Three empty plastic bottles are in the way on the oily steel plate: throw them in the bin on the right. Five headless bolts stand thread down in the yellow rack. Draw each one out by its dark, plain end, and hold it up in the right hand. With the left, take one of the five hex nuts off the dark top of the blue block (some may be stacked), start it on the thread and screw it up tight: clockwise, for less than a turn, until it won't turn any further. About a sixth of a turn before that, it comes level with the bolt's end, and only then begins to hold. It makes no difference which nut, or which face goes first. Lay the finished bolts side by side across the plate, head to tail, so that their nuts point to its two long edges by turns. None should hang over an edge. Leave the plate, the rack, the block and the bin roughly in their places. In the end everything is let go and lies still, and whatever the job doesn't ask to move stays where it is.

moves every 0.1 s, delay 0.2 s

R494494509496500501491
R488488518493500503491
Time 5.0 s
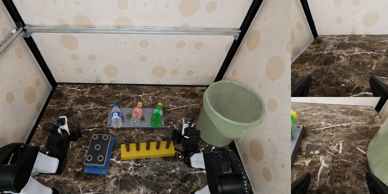C550 R562711364511549587599493492095 L405699364488520597599507511096

R481478528490501505495
R476472534489502506500
R477478528486502506500
R478487523481503506500
R478495519477504505500
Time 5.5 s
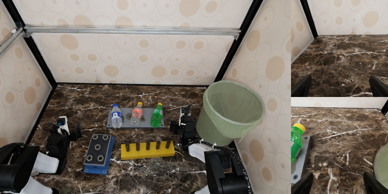C550 R556703374507555583600496494086 L405699364488520597599507511096

R479497515478504505500
R475495513477504505500
R474495511475505505500
R479498506480504504500
R476501500478505503500
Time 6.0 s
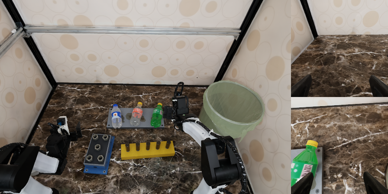C550 R547696386505571571600502491086 L405699364488520597599507511096

R475506493475506503500
R479504496480505502500
R479505491480505502500
R482507484480505501500
R480505488481505501500
